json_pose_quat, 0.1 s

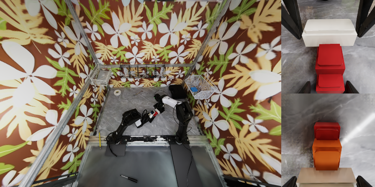R 303 -139 56, -5 5 -100, -77 -64 1, 78. L 265 -86 12, 57 -74 -37, -79 -61 0, 47. Camera -138 52 922, 64 2 -77, 0 -100 -2
{"right": {"position": [0.303, -0.139, 0.056], "rotation": [0.012, -0.904, 0.426, 0.032], "gripper": 0.078}, "left": {"position": [0.265, -0.086, 0.012], "rotation": [0.247, 0.742, -0.367, 0.504], "gripper": 0.047}}

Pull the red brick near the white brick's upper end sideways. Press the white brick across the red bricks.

{"right": {"position": [0.306, -0.139, 0.059], "rotation": [0.016, -0.905, 0.425, 0.027], "gripper": 0.080}, "left": {"position": [0.267, -0.089, 0.018], "rotation": [0.253, 0.734, -0.363, 0.515]}}
